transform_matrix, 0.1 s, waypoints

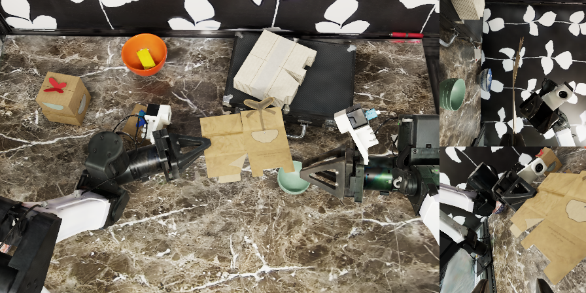R 266 -142 232, 14 97 -21, 66 -25 -70, 36. L 339 44 174, 32 -95 -3, 5 -2 100, 2. Camera -1 -3 939, 40 2 -92, 1 -100 -2
right matrix: 0.734 0.664 0.140 0.266 0.040 -0.249 0.968 -0.142 0.678 -0.705 -0.210 0.232; gripper: 0.036
left matrix: 0.946 0.048 0.319 0.339 0.320 -0.017 -0.947 0.044 -0.040 0.999 -0.032 0.174; gripper: 0.002

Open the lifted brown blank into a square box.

right matrix: 0.744 0.656 0.128 0.263 0.035 -0.230 0.973 -0.143 0.667 -0.719 -0.194 0.234
left matrix: 0.987 0.029 0.156 0.313 0.156 -0.010 -0.988 0.053 -0.027 1.000 -0.015 0.175; gripper: 0.000
